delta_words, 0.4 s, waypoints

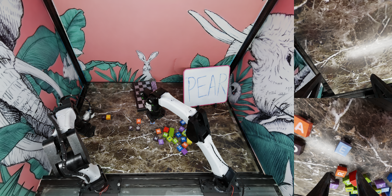R 66 794 474, 1 100 0, 85 -1 53, 47. L -340 763 369, 3 100 8, 94 0 -34, 92. Camera 863, 1 77 64, 100 -2 0

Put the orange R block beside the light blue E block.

R right 18 near 38 tipnear 1 ccw 51 tipright 1 open 1 L right 0 tipaway 0 open 1
